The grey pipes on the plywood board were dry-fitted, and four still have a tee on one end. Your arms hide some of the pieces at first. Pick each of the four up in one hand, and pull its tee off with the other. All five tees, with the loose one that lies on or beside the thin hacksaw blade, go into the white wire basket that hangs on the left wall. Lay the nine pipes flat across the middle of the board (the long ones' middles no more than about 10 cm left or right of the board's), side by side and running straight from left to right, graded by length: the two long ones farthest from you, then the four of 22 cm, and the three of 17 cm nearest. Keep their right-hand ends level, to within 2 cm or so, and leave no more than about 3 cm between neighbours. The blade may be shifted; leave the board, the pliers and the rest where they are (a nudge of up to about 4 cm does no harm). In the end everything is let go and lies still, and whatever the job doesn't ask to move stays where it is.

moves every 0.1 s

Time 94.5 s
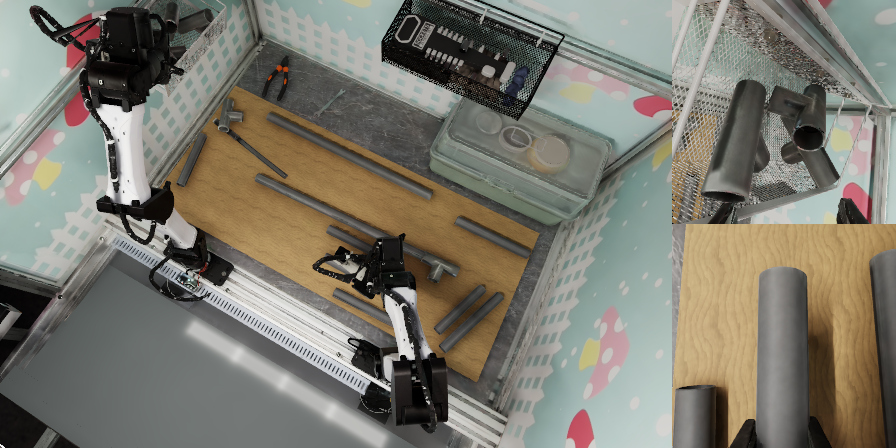C571 R516788318450582528549500587027 L410691420483558580517422560048

R501519495 L509477472509511511500
R500521497 L510489468506515513500
R500523497 L511501464504519516505
R500521496 L511502461504522517505
R500516498 L509509466503523518500
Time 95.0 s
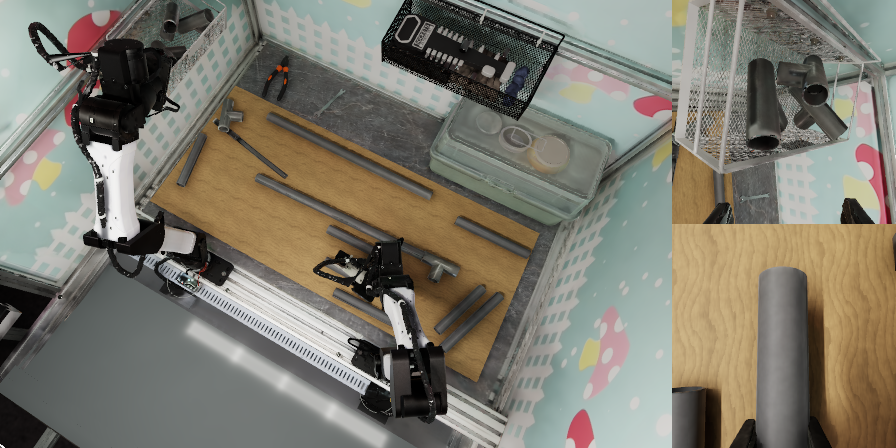C571 R516795317450582528549500587027 L413690404492552585539423551052

R500513498 L508517473502523518500
R501510497499500501514 L505528481500522519500
R501508496499500501509 L502533487499520518500
R500506495498501501507 L499532491499518518500
R500505494 L498532492499518517500
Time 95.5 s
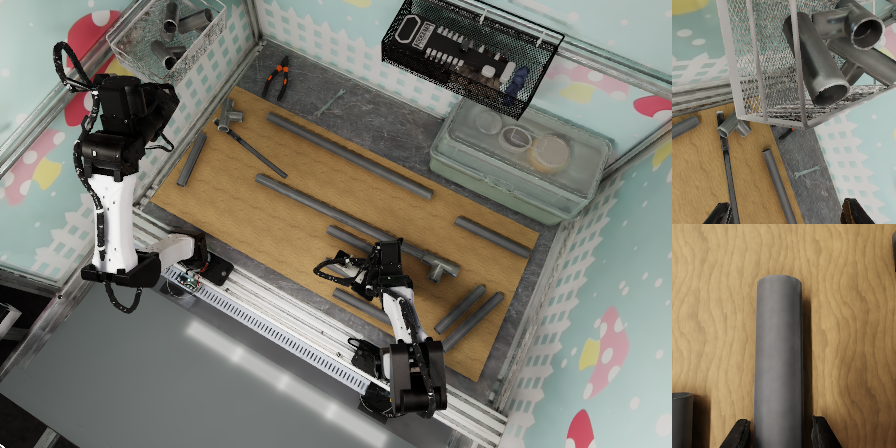C571 R516797318450582529549499587035 L412705394500557582563437544052

R500496495499500501500 L497532494500517516500
R501487497500501501500 L496533494500516516500
R500480496 L496533496500516516500
R499474497 L495533498500516515500
R500475496 L494532499500515515500
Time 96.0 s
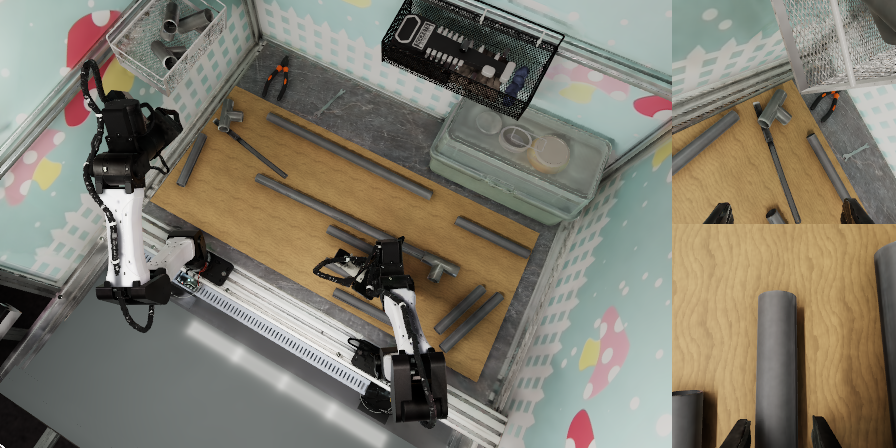C571 R516791318450581531549497587035 L407722390501563577578451539052

R500478493 L494533499500515515500
R500480491496500500500 L495533499500515515500
R500480491496500500500 L493534499499515515500
R500479491496500499518 L493533500499515515500
R501480490496500499518 L493533501500515515500
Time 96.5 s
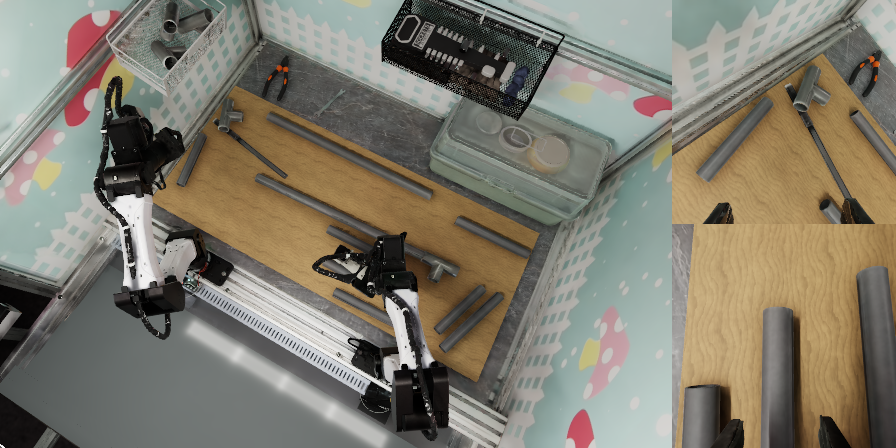C571 R516784318450581530549498587043 L403737388500569572588465533052

R501483486495500496510 L493534501499515515500
R501486482494500494500 L492534502499516515500
R501493478492500491500 L492534504499516515500
R503498477491501489500 L492535505498517515500
R505503476491502488500 L493535507497518514500
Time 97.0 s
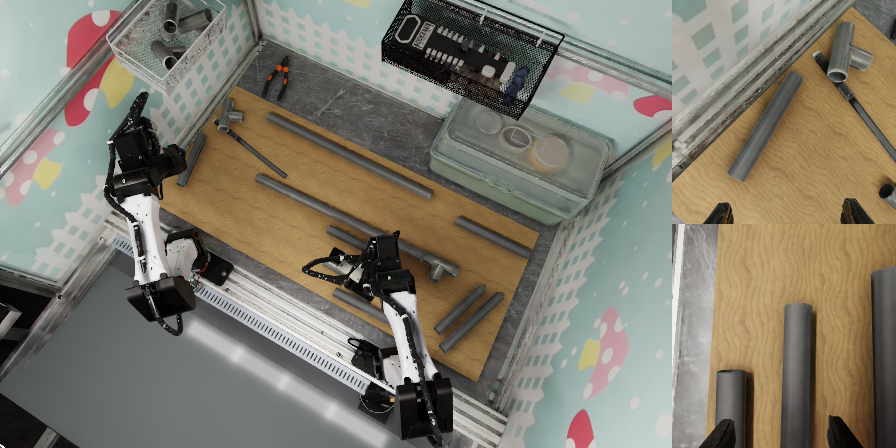C571 R515778313456586524546499589052 L399756387499576565596483521052

R506503476491502487500 L492535509497518514500
R507502477491503487500 L493536514495520513500
R507501479492503487500 L494536517494522513500
R507502479492503486500 L496530524492523511500
R507502478492503486500 L498526528491524509500
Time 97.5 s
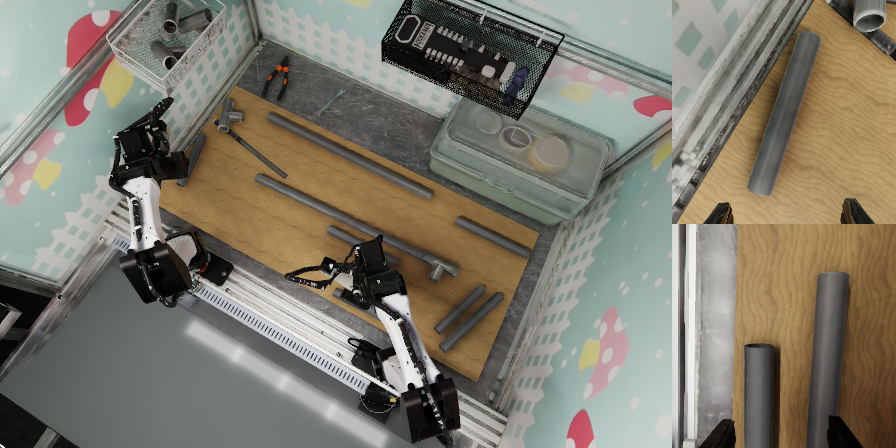C571 R514780306469594516545500590052 L396774390503586551600496502052

R508503480493503487500 L501519531491523507500
R509504482494504488500 L502508532493522506500
R509504485494504490500 L504499530497519505500
R507505489496503492500 L504500523498515504500
R507506492497503495500 L504504514499512503500
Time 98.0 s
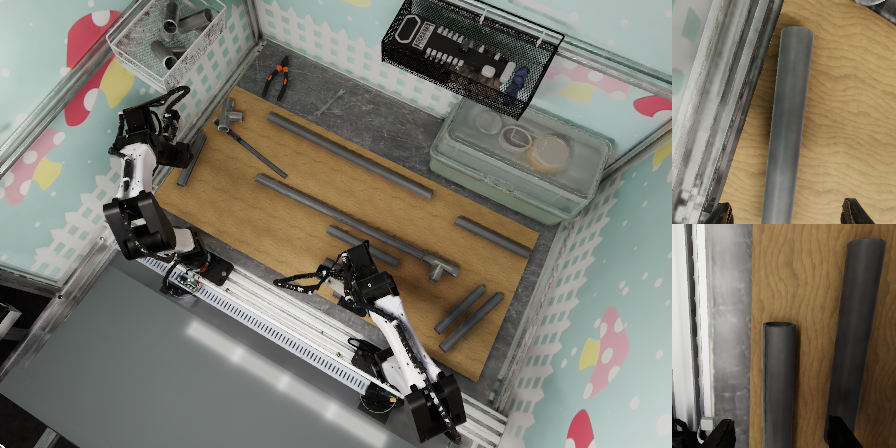C571 R515781301479597511545500589052 L395780400509592537598498482052

R506507494497503496500 L504506510499509502500
R505509494497503497500 L503504509500508502500
R505510494497502497500 L503503510500507502500
R505511493497502497500 L503502510501507502500
R504511494497501497500 L503502510501506502500
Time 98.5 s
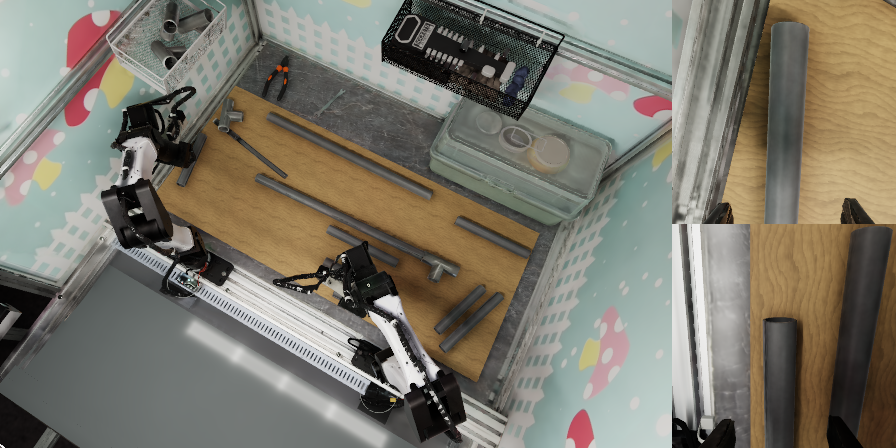C571 R515782301481598510546500589052 L396784401510594533597498476052

R504510495498501497500 L503501509501506502500
R504509495498501498500 L503499508501505502500
R504507495498501498500 L502496507502504501500
R504506495 L502495506502504501500
R504505495 L502495505502503501500
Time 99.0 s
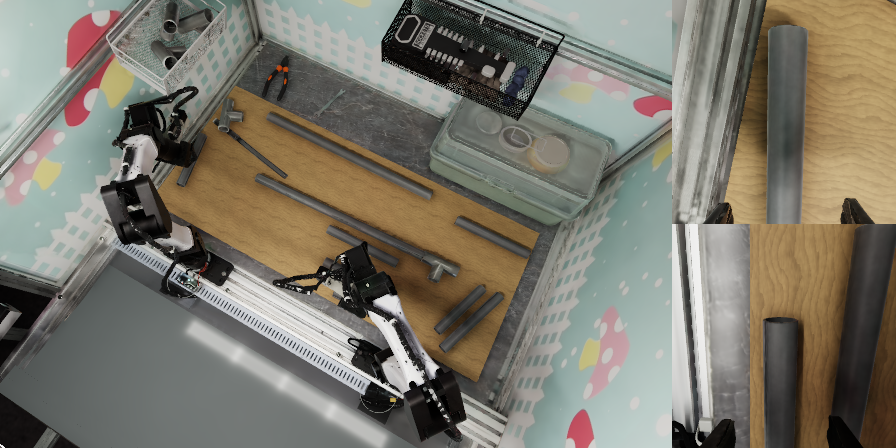C571 R516783301481598510546500589052 L396785402510594532597498474052

R504505495 L502496504502503501500
R503505495 L503497503
R502503497 L502498502
R501501498 L501498501
hold
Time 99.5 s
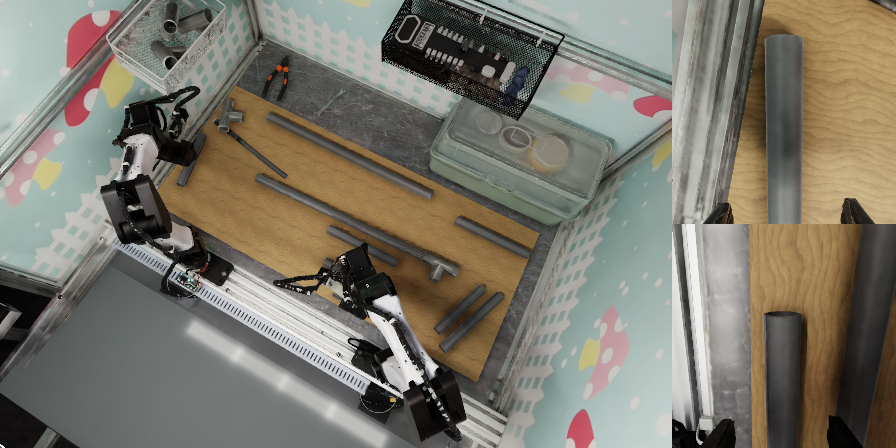C571 R516785300483598509546500589052 L396785403510594533596499472052

hold
hold
R500509500
R500518500
R500526500
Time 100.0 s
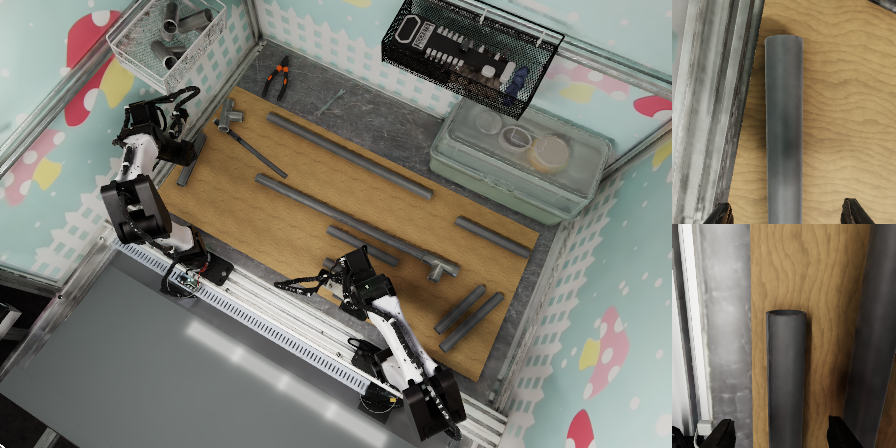C571 R517788298483598507547501589052 L396785403510594533596499472052

R499529503
R498525506
R497521508503501501500
R497515509504501502500
R497512508504501502500
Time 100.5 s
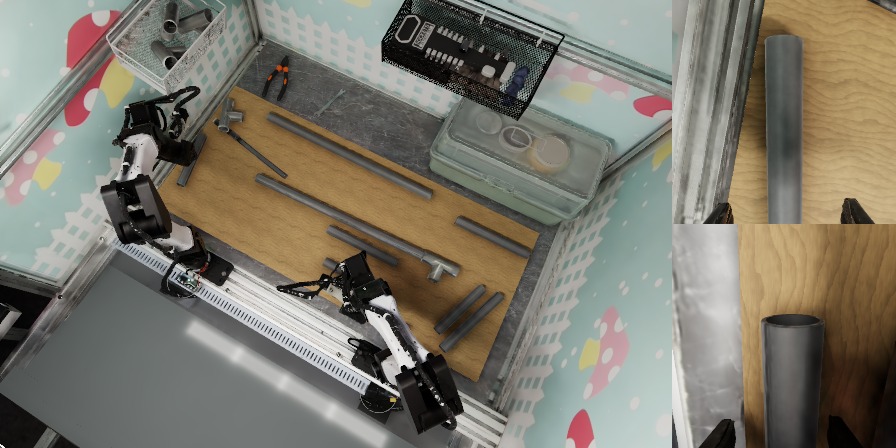C571 R517798298484598507547502588052 L396785403510594533596499472052

R498506507503500501460
R498502506502500501460
R498500505501500501466
R499500503501500501474
R498500503501500501474
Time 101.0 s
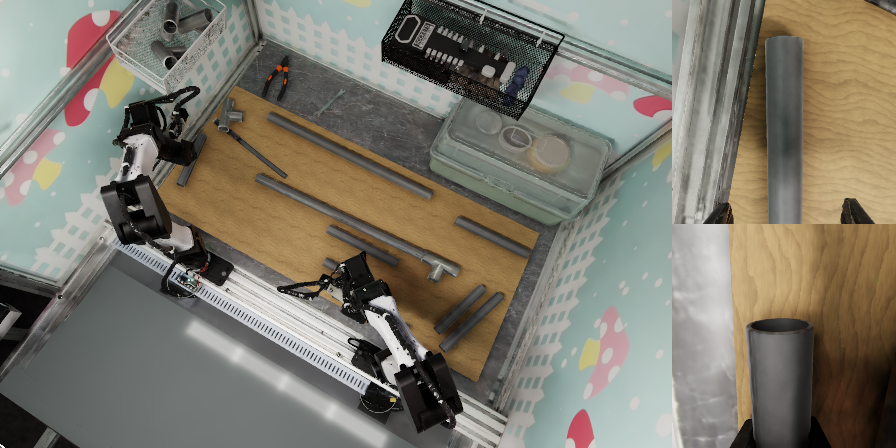C571 R517799299484598508547501588027 L396784403510594533596499472052

R498500503500500501474
R498485504501500501490
R498469505502500502490
R499456507503500502490
R501449507
R505455509
R508462511497499499490
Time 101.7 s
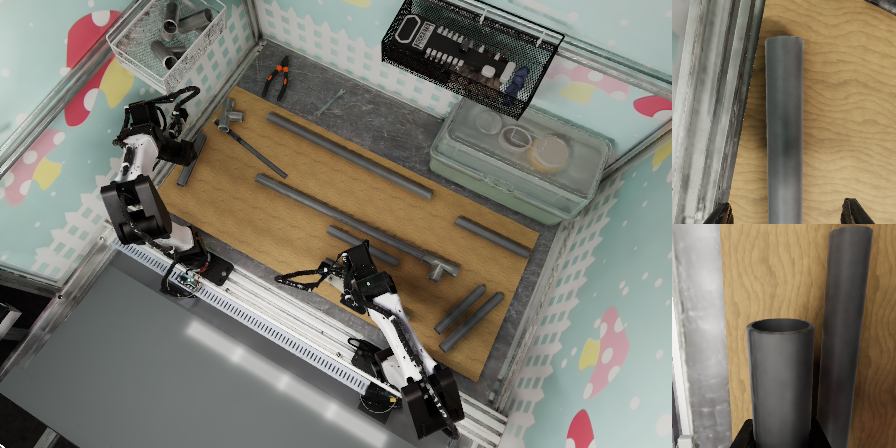C571 R516785304481597514548496587027 L396784403510594533596499472052

R509475519496499499490
R508484525496498499490
R507492530497498500490
R506493534498497501490
R505493537500497501490
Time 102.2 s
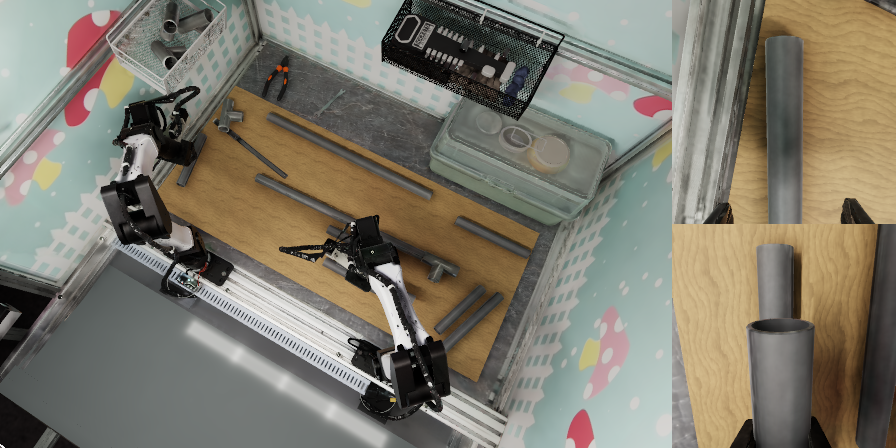C571 R520781318484598510550499586027 L396784403510594533596499472052

R505492539501497501490
R504492540501497502490
R504492541501497502490
R504493541501497502490
R504494539501497502490
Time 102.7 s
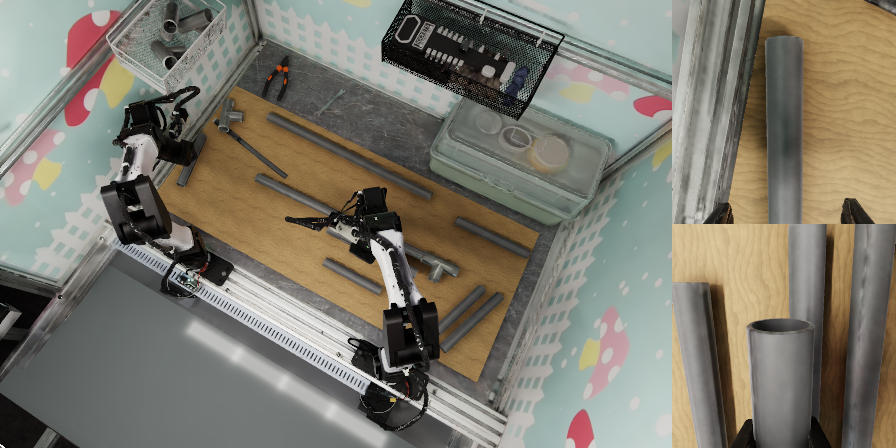C571 R523781335484598510550499587027 L396784403510594533596499472052

R505494538
R505494537
R505494537499499501490
R505494536
R505495535
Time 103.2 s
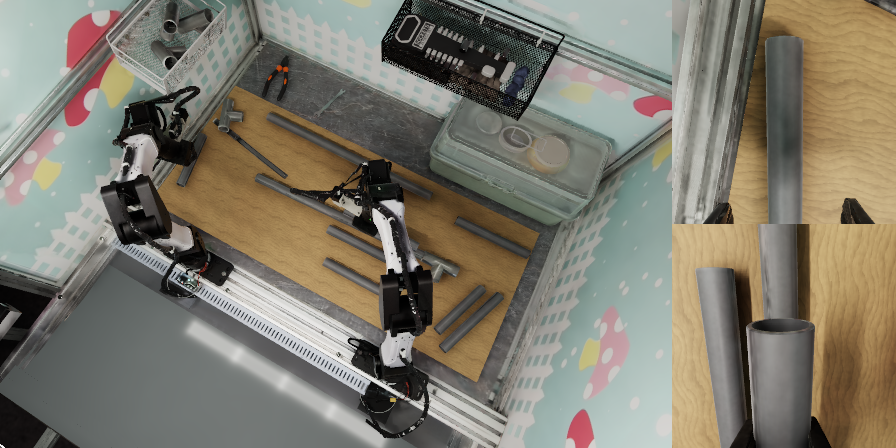C571 R525781351484598512550497587027 L396784403510594533596499472052

R506495533
R507496532497499501490
R506496531497499501490
R504497518497499501490
R504499514496498502490
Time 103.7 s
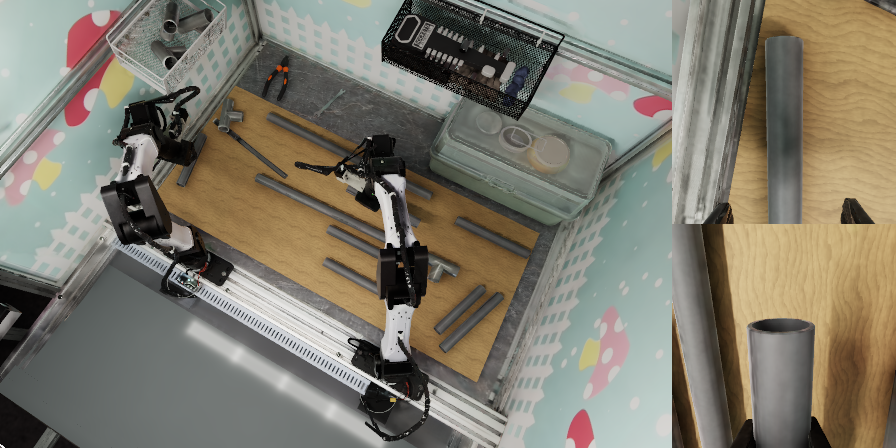C571 R527781368485598514551496586027 L396784403510594533596499472052

R503500511496498502490
R504500516497499502490
R503501509497499501490
R501504502496499501490
R500506498497499501490
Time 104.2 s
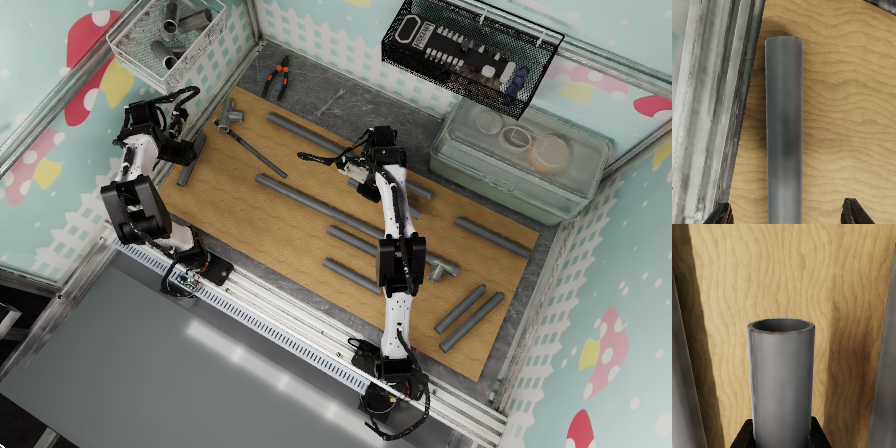C571 R528782375484598512550497586027 L396784403510594533596499472052

R501507499497499501490
R501507500
R501508501
R501507503
R501506504
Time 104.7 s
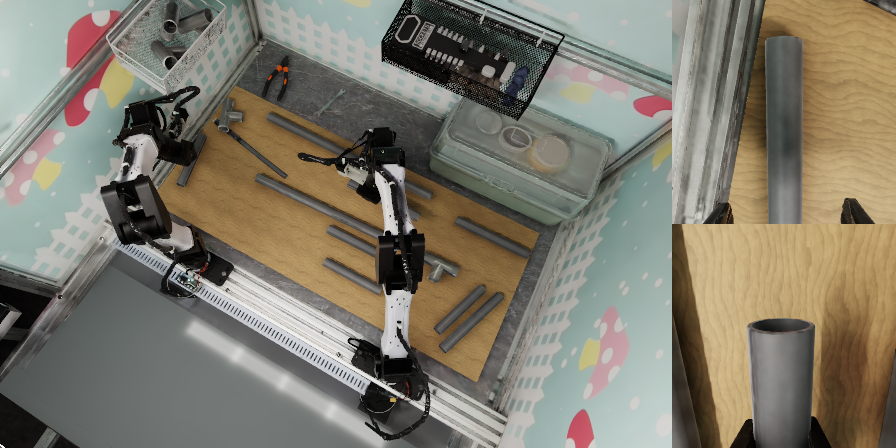C571 R528786375484598509550500586027 L396784403510594533596499472052

R501504504
R501502503
hold
hold
hold
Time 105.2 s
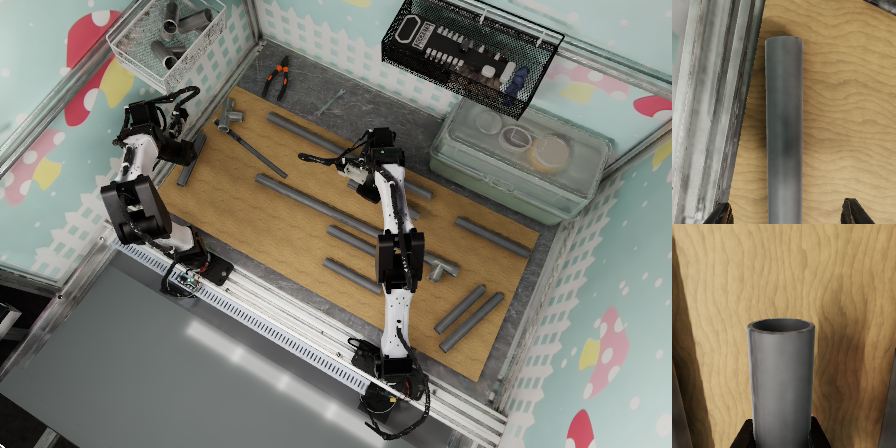C571 R529788375484598510550499587027 L396784403510594533596499472052

hold
hold
R499498499
R499499498
R499500497
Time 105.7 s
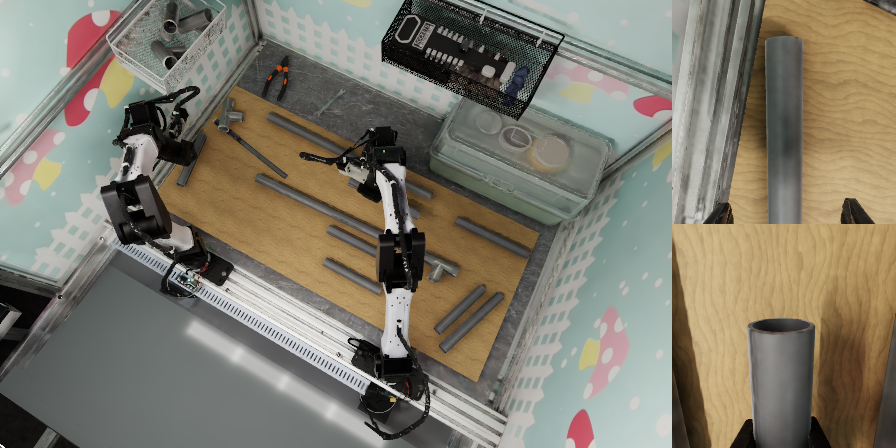C571 R529787376483598510550499587027 L396784403510594533596499472052

R500501498
hold
hold
hold
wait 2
R502512500 L501512498499500500500
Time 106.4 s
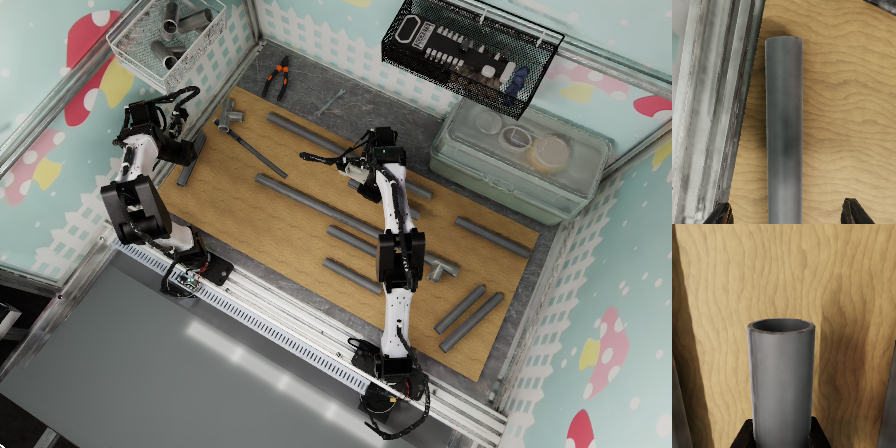C571 R529787376483598509550500587027 L396784403510594533596500472052

R504523500 L502523496498500499500
R504531500 L502533496
R503532501 L502538496
R502526505 L501535499
R500521505 L500530501
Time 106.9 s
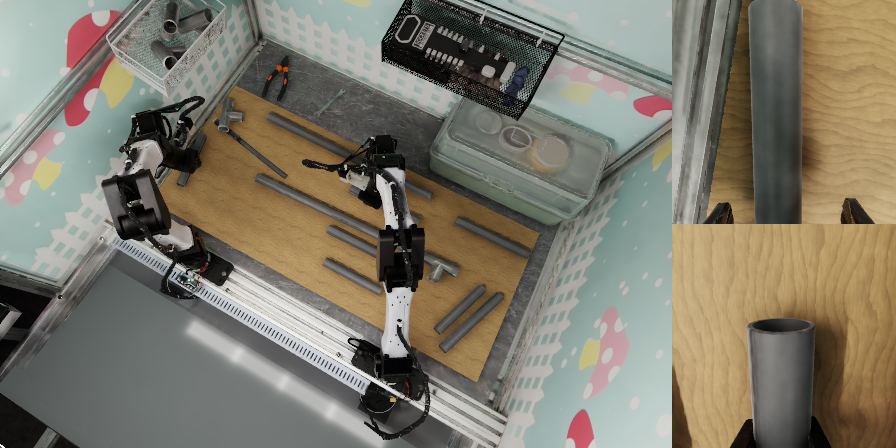C571 R530796374483598507550502587027 L397793402511594531596498472052

R500514505502500500514 L500523503
R500508504502500500509 L500520502
R500505503501500500507 L500515501499500500460
R500504502 L501512498498500500460
R500504501 L501510497498500500466
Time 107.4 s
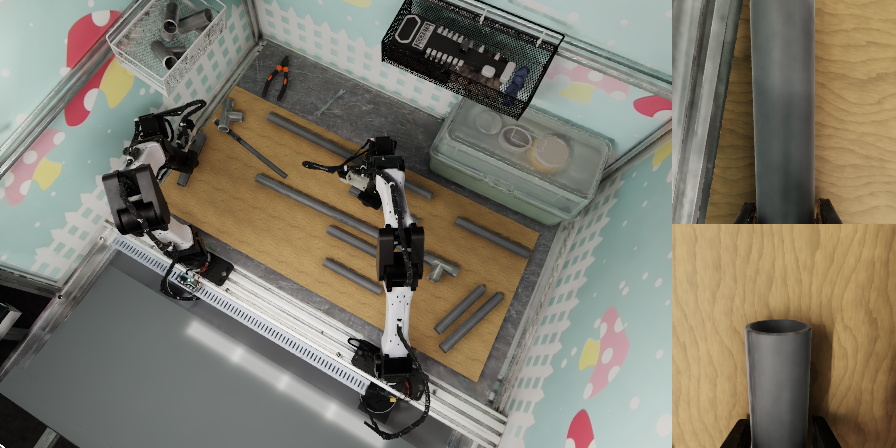C571 R530799375483598508550501587035 L396798403510594534596500472026

R500504501 L501509496498500500475
R500503501 L502509496497500500475
R500503500 L502509495497500499475
R500489499501500500500 L502509495
R501474499 L502509496
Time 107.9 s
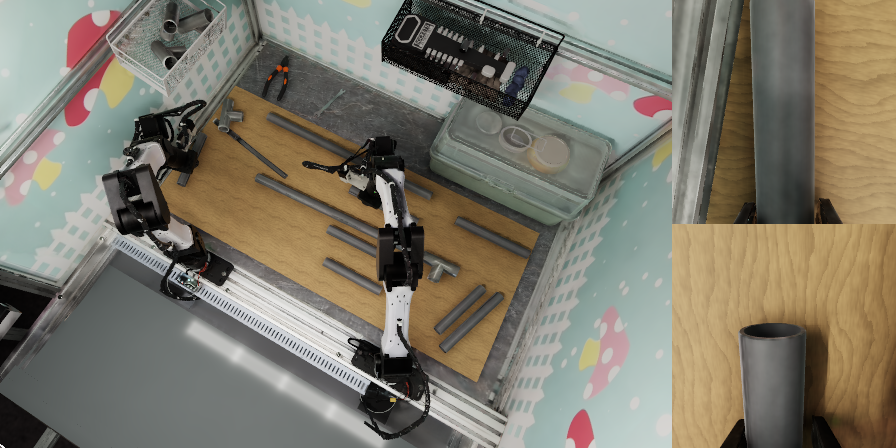C571 R530799376483598509550500587035 L396798403510594534596500472026

R501464498501501500500 L502509496
R501454498 L501508496
R504453494502502500500 L501491497498500500490
R506452489501504500500 L501474499499500500490
R511452485501507500504 L504461496500502499490
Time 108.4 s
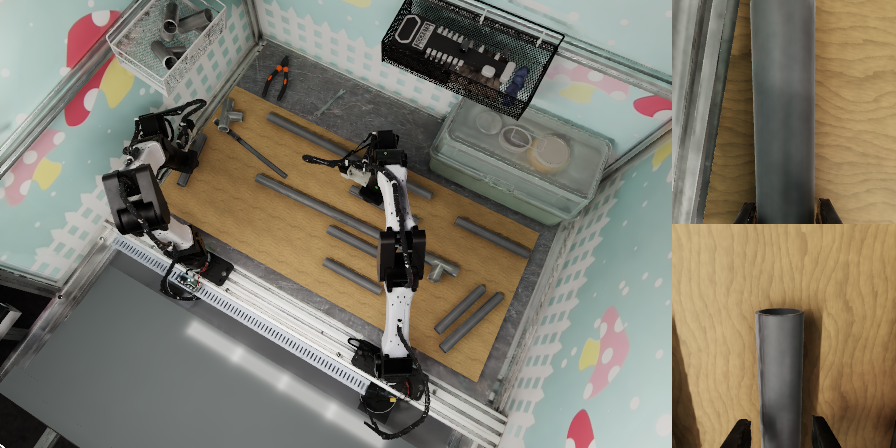C571 R530791375483598508551501586035 L397797403511594532596499471026

R514451483501510500500 L507449496501504499490
R518457480501514500500 L516451489503509498490
R521464477501516500500 L526461481503514497490
R523475473499518500500 L534479472502518496490
R524482473499518499500 L537491469502520496490
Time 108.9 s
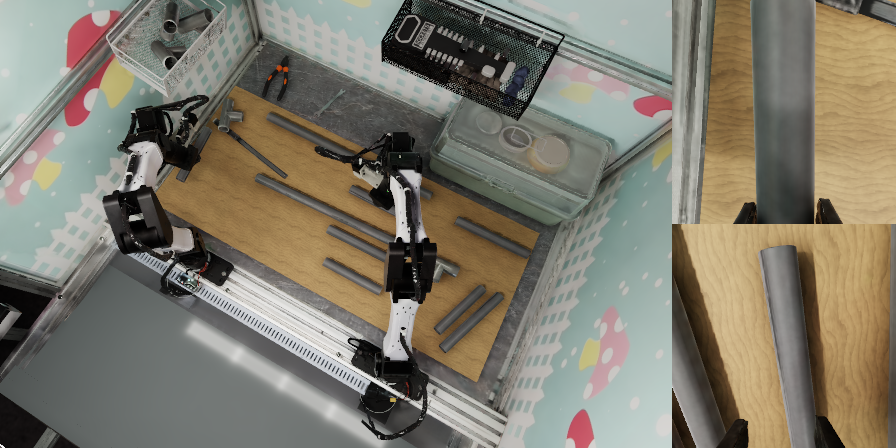C571 R538782367484598509564504577038 L404784399517592535592498460026

R524485476500519499500 L538500467502521496490
R524485479501519498500 L538502468502521496490
R525484481502519498500 L538499472504521496490
R526484482503519497500 L538497475504520496490
R527485481503519497500 L538495475504519497490
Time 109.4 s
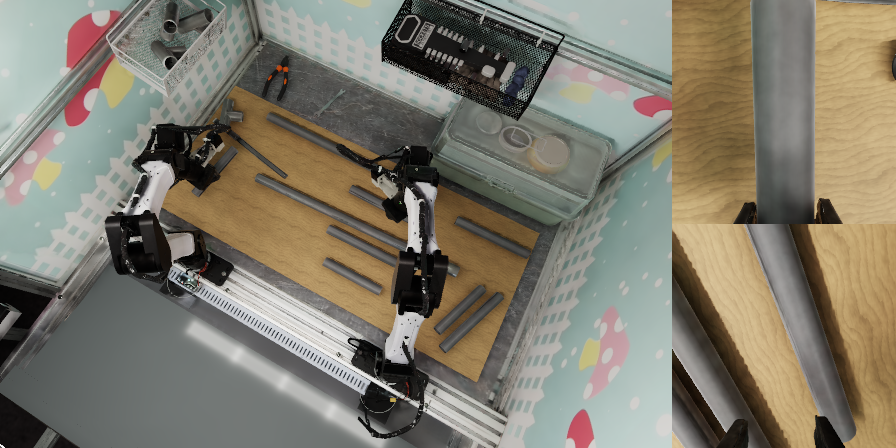C571 R547782357485599507579508561038 L418787387529591530578496437026

R527485480503519497500 L538494476503518497490
R527485481502519497500 L538493475502517498490
R526486481502519497500 L538494475501516498490
R526487480502519496500 L537494475501514498490
R526488479501519496500 L535494475500512499490
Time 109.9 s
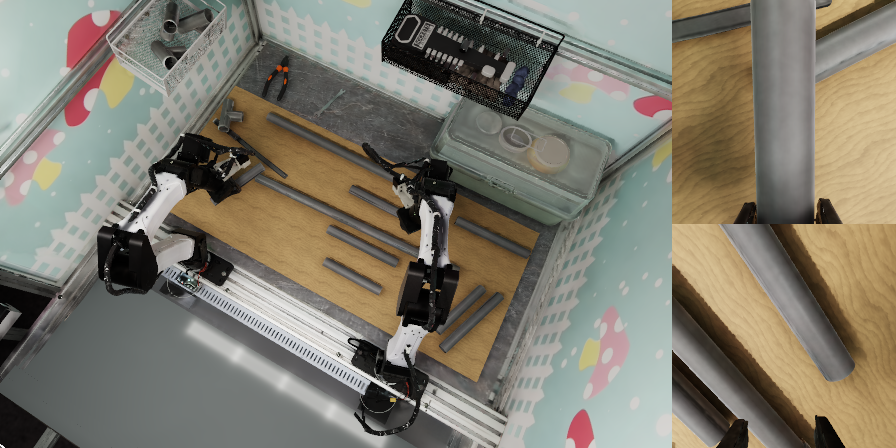C571 R557782349487599508591508541038 L435787377538590523558496418026

R526487479501519496500 L533492477500510499490
R527487480502518496500 L532492479500510500490
R526488478501518496500 L531491480501509500490
R526488478501518496500 L532490482502509501490
R526488478501519496500 L534488484502508500490
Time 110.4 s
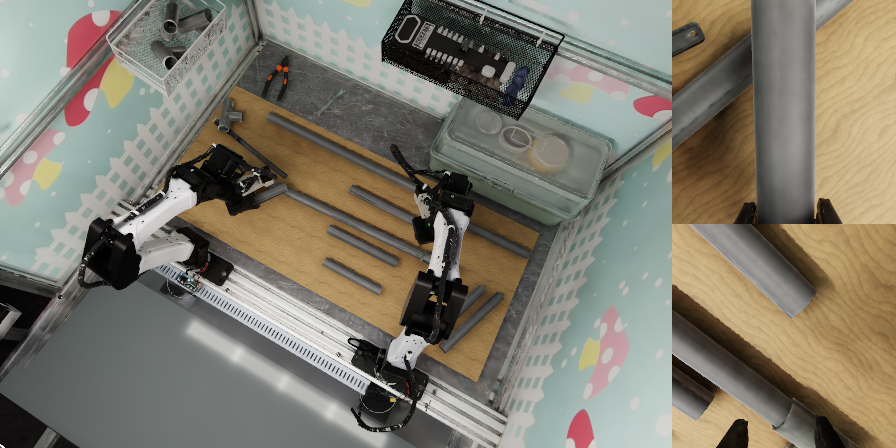C571 R565782341490599508597509522038 L448787367541590512541494409026

R526489477501519496500 L535486488503508500490
R526489477500519496500 L538483491504508499490
R526489477500518496500 L540481492505508498490
R525490477500518496500 L540481491505508497490
R525490475500518496500 L541481491505508497490
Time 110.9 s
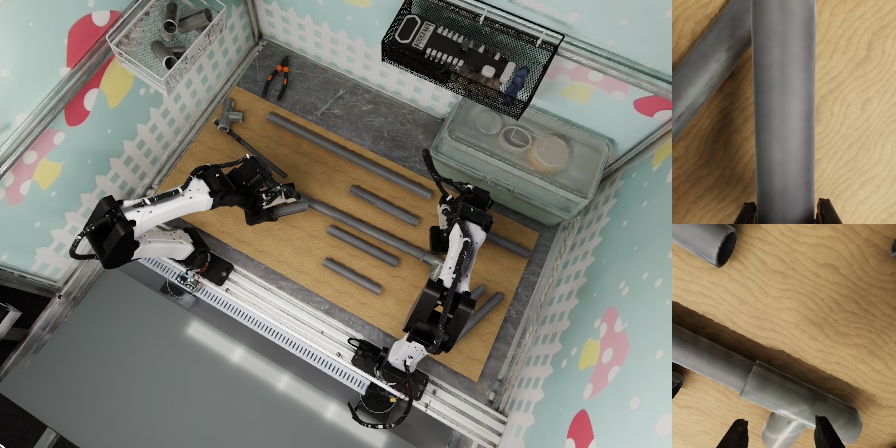C571 R576782331492599507600508497038 L463786356539592503521494402026

R525490475499518496500 L541481490505509497490
R525490476499518496500 L543482490505510497490
R525490476499518496500 L543482489504510497490
R524491474498518496500 L543482488504510497490
R524490473498518496500 L543482487504511496490
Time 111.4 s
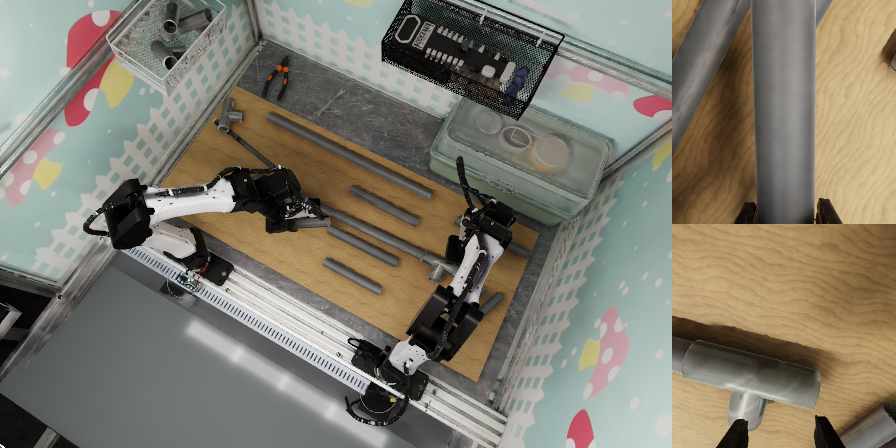C571 R586782323494600507596508474038 L478785348537593497503495400026

R523490473498518496500 L543482486504511496490
R522490472498518497500 L543483485504512497490
R522490472497518497500 L544484485504512497490
R521490471497517497500 L543484484504513497490
R521490471497517497500 L542485483504514498490
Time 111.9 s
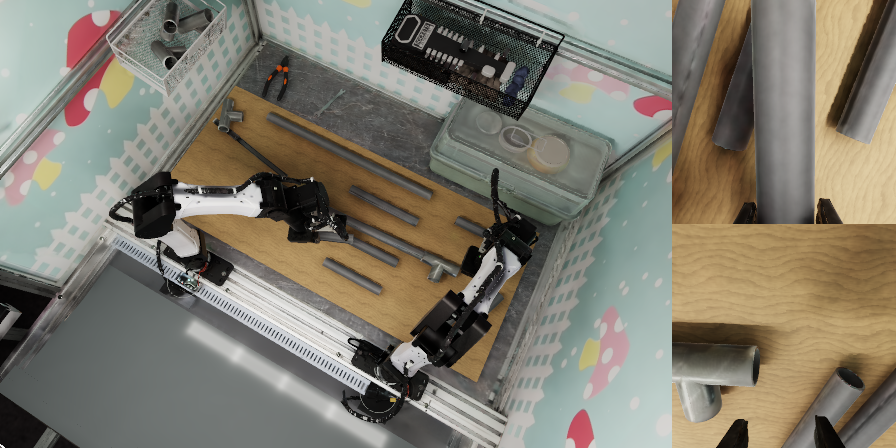C571 R595782315496600506589507455038 L492784341536593491487496401027

R522491472497517497500 L541485482504515498490
R522491472496518497500 L540485482503515499490
R522491473496518497500 L537487481503515500490
R522492474496518497500 L535487480503516500490
R517492482497513497500 L523489486502512500490
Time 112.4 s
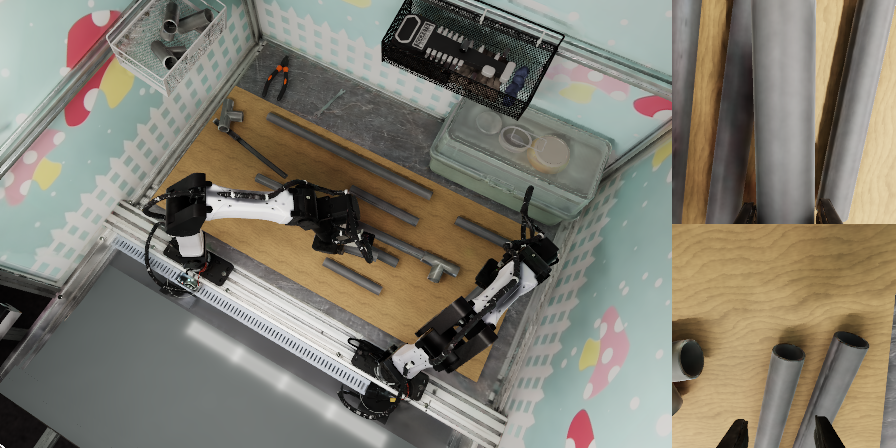C571 R604782304497600504576505435038 L510783332534593487467499406027

R516494484497511497500 L519491487501511500490
R514496486497510498500 L517492489501510501490
R515496485497510498500 L520492487501510500490
R513495488497509498500 L516492489501509500490
R510497491497507497500 L510495492500507499490
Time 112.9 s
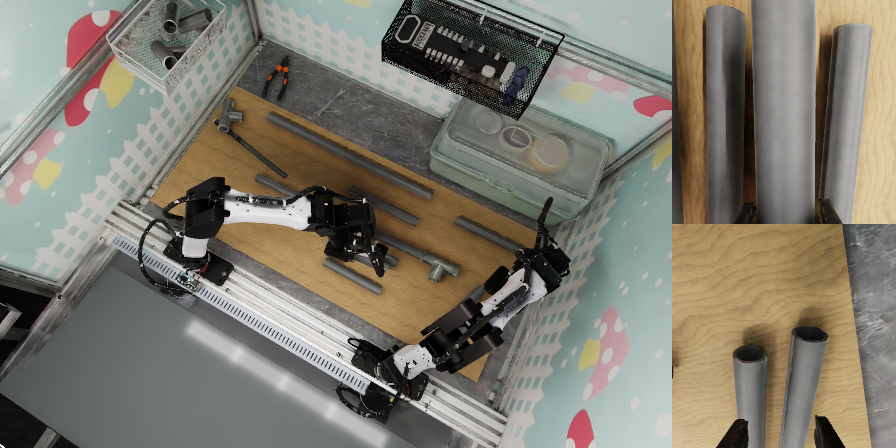C571 R609783300497600503568504427038 L517784327531594485457499410027

R507498493497505497500 L507498496500505499490
R507499493497505497500 L506499497500504499490
R507501493498504498500 L508499497500504499490
R507502493498504498500 L509498496500504498490
R507503494498504498500 L511497496500503497490
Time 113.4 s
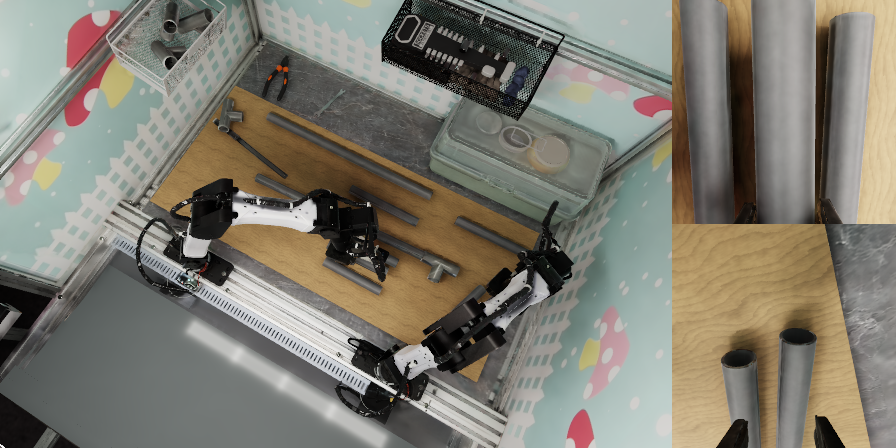C571 R610784298497600503566504425038 L517788326527595484455498411026

R506503494497504497500 L512495496500503496490
R505502494497503497500 L512494497500503496490
R503501494498503498500 L511492498500503496490
R502500494498502498500 L509490499500502496490
R502500494498502498500 L509488499500502496490
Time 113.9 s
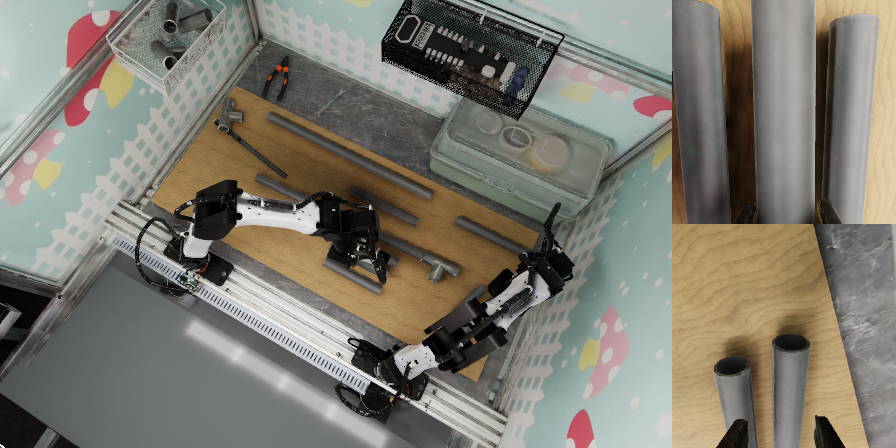C571 R611785298498600503564503424038 L518790326527595484454498411026

R501499495497502498500 L508488499500502496490
R502498495497502498500 L508488499500502496490
R501498496498502498500 L507489499500502497490
R500498497 L504492499
R500498498 L501496500
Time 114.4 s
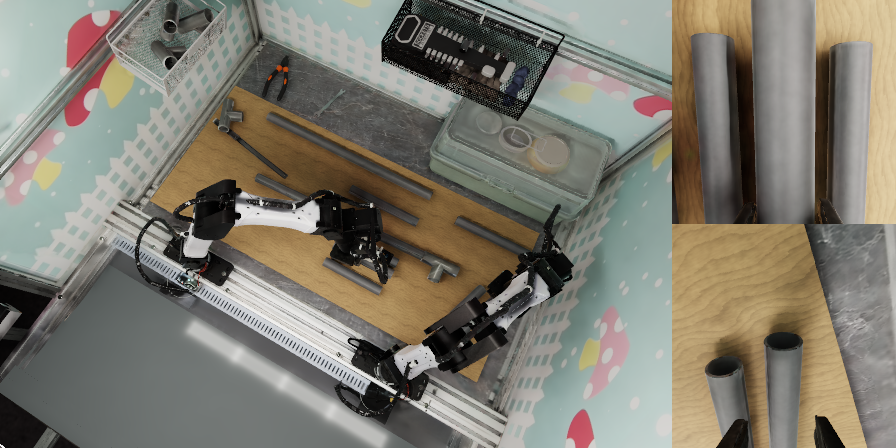C571 R611786297499600501563501422038 L520787325531594483452500412026

R500497500 L498500500
R501497500 L497501500
R500497501 L497500500
R500497501 L498500500
R500497501
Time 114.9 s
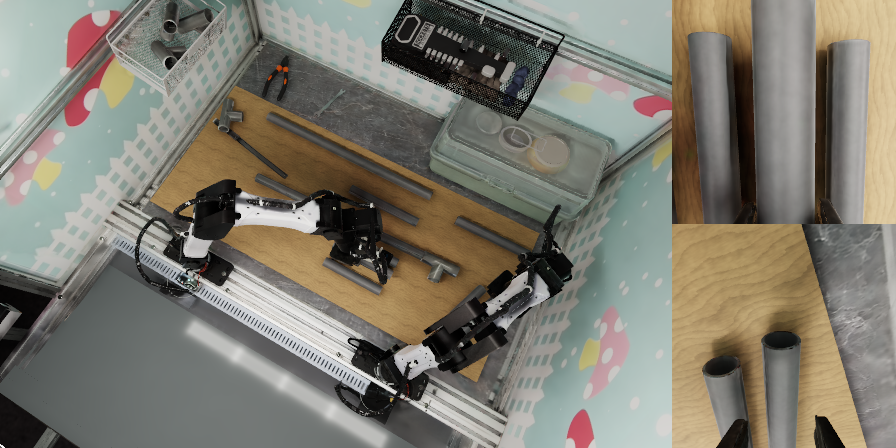C571 R612785297499600500563500422038 L520787325530594483452500412026

R500497501
R500498501
hold
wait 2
R500508501 L498510503499499500490
R500516501 L496521506
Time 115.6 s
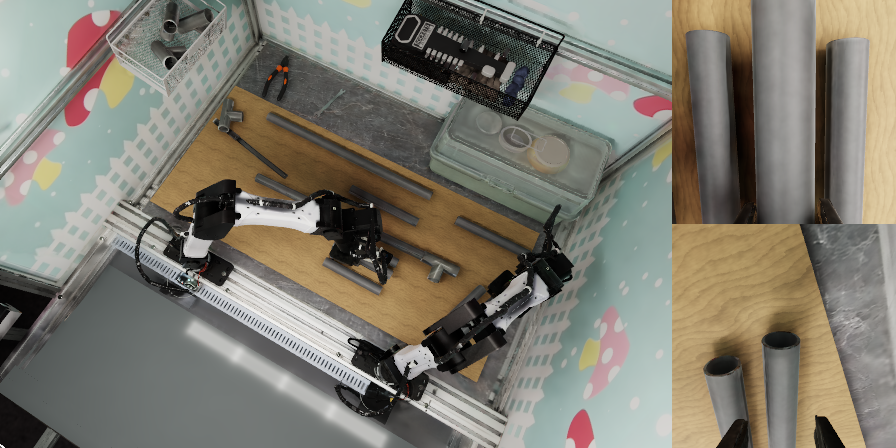C571 R612786297500600500563500422038 L520787325530594483452499412026

R500521500 L496530506
R501522501 L497533505
R503520502 L502528505
R503519503 L503525505
R503517502 L502519505500498500514
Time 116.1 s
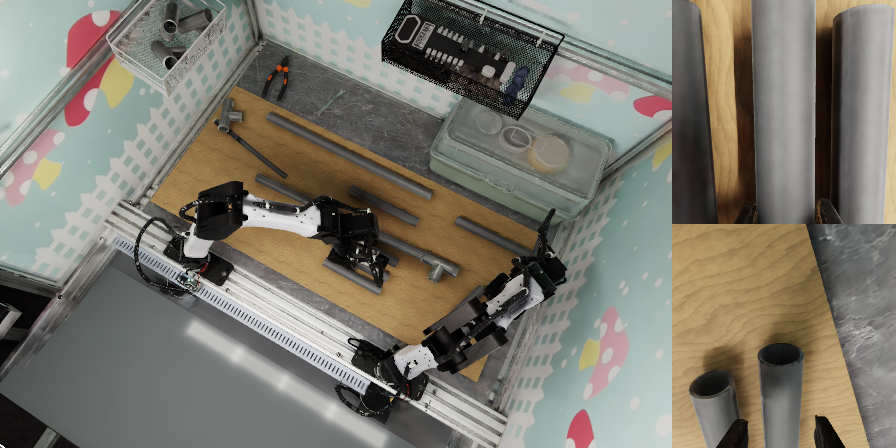C571 R611791296501600501563500422038 L519795325529594482451499413026

R502516501 L501514505500498500510
R501516500 L500511505500498500509
R500517500499500503500 L499510505
R499517500498500503500 L498496505
R499517500498500503500 L498482505500499500500
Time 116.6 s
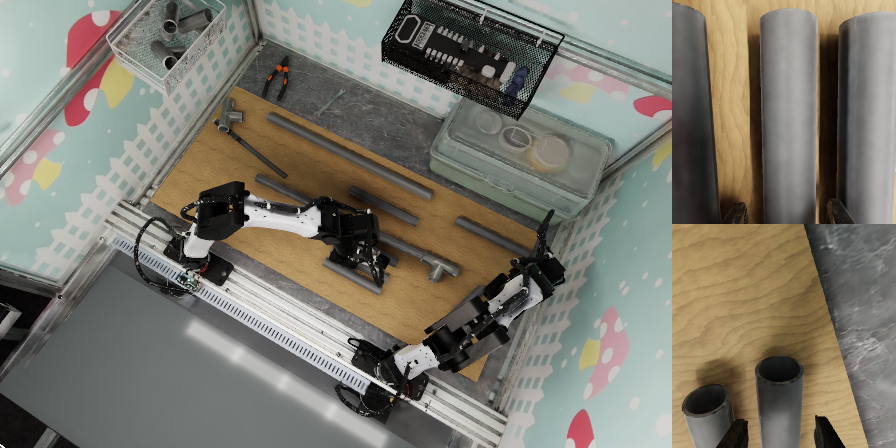C571 R612793297502600502563500422038 L519796325530594482451499413037

R499517499498500503500 L497469507500498500500
R499517499498500503500 L498458509500496499500
R499517499499500503500 L493453514501494497520
R498517499499500503500 L487453517501492496520
R498516499499500503500 L478463523502489496512
